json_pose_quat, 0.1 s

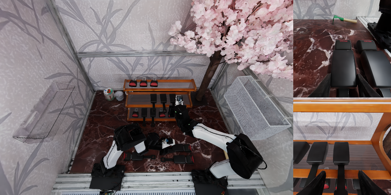R 395 -109 199, 94 6 -34, 7 -100 0, 63. L 160 -102 26, 4 -94 -33, -100 -5 2, 46. Camera -125 51 905, 63 5 -77, 6 -100 -1
{"right": {"position": [0.395, -0.109, 0.199], "rotation": [0.018, -0.819, -0.028, -0.572], "gripper": 0.063}, "left": {"position": [0.160, -0.102, 0.026], "rotation": [0.402, 0.596, -0.558, 0.414], "gripper": 0.046}}

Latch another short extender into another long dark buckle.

{"right": {"gripper": 0.062}, "left": {"rotation": [0.402, 0.595, -0.559, 0.414], "gripper": 0.059}}
